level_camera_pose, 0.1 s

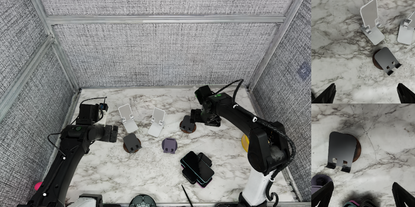R 230 774 526, 1 96 28, 99 3 -14, 90. L -222 698 429, 9 83 55, 99 0 -17, 91. Camera 896, 0 77 64, 100 1 0
R558693381501596528599503486090 L445674357509583555599500483091

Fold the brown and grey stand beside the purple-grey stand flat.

R564686375499592538600502499090 L445674357509583555599500483092
